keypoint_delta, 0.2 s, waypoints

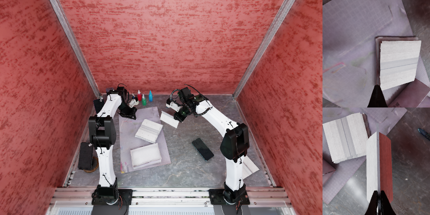R 99 739 522, -37 90 21, 59 5 81, 3. L -168 793 556, 39 92 4, 87 -35 -36, 0. Camera 891, 1 77 63, 100 -1 0

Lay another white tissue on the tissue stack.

R466486492489493508481492502 L500500500
